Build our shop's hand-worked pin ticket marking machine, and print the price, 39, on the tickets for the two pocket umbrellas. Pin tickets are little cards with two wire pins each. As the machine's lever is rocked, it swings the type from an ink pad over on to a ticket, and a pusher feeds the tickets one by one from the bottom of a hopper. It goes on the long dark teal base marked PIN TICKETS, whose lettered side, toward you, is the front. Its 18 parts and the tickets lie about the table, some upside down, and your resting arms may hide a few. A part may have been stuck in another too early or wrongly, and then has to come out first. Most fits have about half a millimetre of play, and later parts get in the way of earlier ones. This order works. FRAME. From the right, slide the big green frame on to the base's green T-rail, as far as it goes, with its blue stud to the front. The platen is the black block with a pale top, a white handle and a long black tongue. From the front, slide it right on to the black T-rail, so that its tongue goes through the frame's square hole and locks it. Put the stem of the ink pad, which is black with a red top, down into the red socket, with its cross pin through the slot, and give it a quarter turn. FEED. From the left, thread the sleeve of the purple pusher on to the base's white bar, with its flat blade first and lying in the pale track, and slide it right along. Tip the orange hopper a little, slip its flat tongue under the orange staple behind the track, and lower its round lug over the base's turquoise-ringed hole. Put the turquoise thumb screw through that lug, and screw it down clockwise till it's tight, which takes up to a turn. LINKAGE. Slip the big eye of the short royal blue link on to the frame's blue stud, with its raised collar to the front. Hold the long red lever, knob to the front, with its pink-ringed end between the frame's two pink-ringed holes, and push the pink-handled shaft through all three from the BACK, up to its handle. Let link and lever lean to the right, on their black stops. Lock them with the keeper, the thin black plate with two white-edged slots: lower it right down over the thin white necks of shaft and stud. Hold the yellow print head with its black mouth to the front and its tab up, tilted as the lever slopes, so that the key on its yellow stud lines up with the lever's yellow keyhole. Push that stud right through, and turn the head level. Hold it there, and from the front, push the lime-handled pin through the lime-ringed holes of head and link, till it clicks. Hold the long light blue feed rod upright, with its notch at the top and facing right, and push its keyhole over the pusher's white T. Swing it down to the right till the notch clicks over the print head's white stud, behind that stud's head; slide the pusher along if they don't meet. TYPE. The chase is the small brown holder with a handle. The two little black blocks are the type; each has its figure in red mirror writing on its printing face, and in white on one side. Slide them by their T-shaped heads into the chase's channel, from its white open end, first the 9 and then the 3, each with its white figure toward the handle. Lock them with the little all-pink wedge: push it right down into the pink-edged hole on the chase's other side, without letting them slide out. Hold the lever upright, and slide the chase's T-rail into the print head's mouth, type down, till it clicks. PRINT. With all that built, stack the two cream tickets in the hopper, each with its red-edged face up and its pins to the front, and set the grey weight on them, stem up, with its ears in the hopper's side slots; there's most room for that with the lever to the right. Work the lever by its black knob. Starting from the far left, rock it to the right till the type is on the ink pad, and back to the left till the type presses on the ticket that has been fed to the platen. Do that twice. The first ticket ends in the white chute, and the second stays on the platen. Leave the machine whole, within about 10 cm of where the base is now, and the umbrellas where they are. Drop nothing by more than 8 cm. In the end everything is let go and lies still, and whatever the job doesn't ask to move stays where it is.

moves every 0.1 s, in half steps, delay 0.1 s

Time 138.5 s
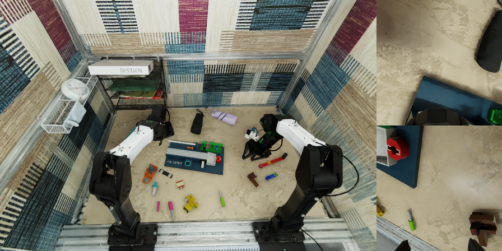C550 R568688352451586483586550504054 L472681388520582554593467515036

R501486483487506532500 L572486544530516495500
R500482484490506535500 L575482542533516493500
R502482487488510539500 L587480541536518493500
R501486486489508533500 L571482537532516494500
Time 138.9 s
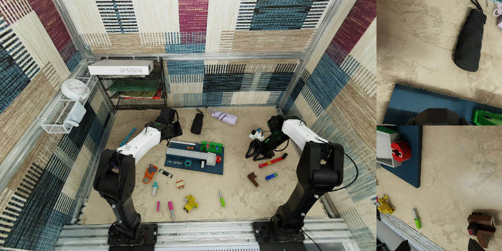C550 R572688353441579484581559498054 L484681390527576559593464505036

R500484487490508535500 L574480535530516493500
R499478490491510536500 L577476532532516491500
R504478492492514541500 L591476530533518490500
R501480492492512533500 L576478528529514491500
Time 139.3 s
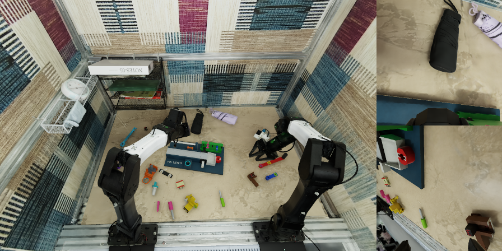C550 R576688354432572487573568492054 L495680390533571562592462494036

R500478494494512534500 L578476521531514490500
R500478494494514536500 L579470519532514489500
R506480498494516539500 L592468516535516486500
R503480495494514534500 L575472518531514487500
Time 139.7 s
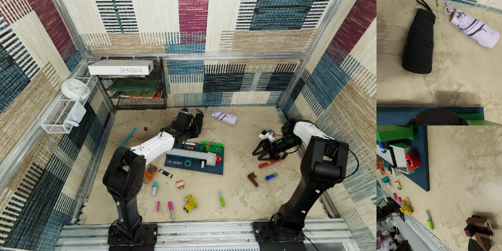C550 R579688355424565493565575487054 L506679389541565564590459484036

R505480496494514534500 L576472512531514487500
R506478498496516535500 L577468508531514487500
R510480499494520536500 L590464505534516484500
R506480498495516531500 L573468506530514485500
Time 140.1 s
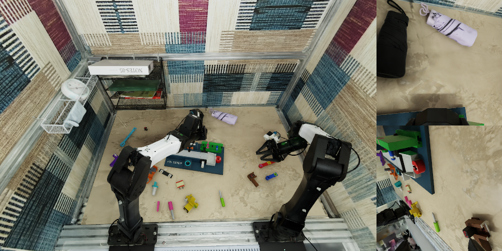C550 R584689356418557499556581482054 L518678387548559565587457475036

R503484497493516529500 L575466502530514483500
R502490496492516531500 L575464499531514481500
R503496495487516532500 L589462493533516480500
R499494493489514527500 L574466498530512483500
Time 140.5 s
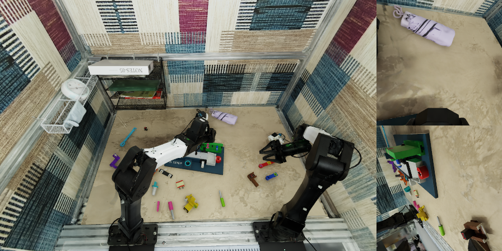C550 R587691357414550505548585478054 L528677383555552565583455466036

R491496489487510524500 L576470491529514481500
R483498486484506524500 L576472491530512480500
R480508483479506525500 L586474485532514476500
R480504483481504524500 L570476490527512480500
